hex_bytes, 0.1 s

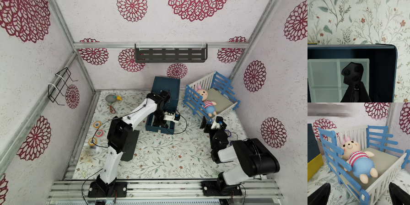R 368 739 478, 14 4 99, 99 1 -14, 94. L 63 761 452, 29 96 -5, -20 1 -98, 6. Camera 882, 0 77 64, 100 0 0

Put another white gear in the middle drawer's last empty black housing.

8008008008008008000008087FA807800800800FFF
